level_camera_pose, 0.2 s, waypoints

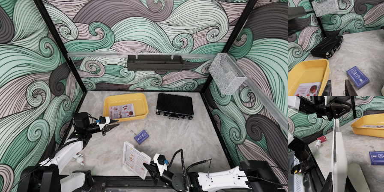R 18 693 154, -85 13 52, 53 28 80, 14. L -156 638 357, 93 14 34, 29 26 -92, 19. Camera 852, 1 74 67, 100 -1 0
R504673289415513552553528580014 L461659339593514534529526408019

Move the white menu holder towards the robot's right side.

R505673289416512553555528579000 L461659339593514533529526408018
